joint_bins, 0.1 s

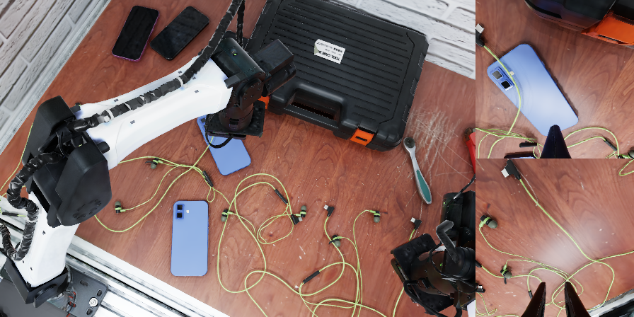R joints 9 91 68 -66 2 49, 279 -266 100, 2 -3 -100, -64 -77 1, 22. L joints -26 128 112 -71 -2 -45, 401 113 72, 5 2 -100, 32 -95 0, 0. Camera 149 1 758, 28 12 -95, 42 -91 1

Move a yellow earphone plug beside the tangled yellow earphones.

128 128 128 128 128 128 56 132 129 129 127 127 118 57
